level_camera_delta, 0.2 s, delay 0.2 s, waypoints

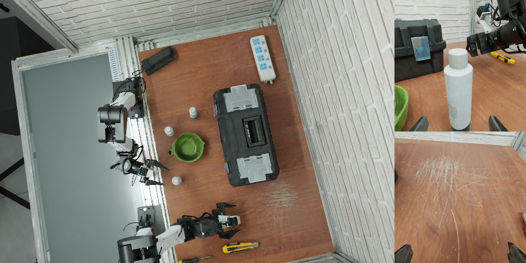R 152 1250 -208, 89 45 10, 15 -8 -99, 94. L -152 1229 -32, 95 3 -30, -30 0 -95, 61. Camera 1332, -1 99 13, 100 1 0

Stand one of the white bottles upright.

L532519487499498501499
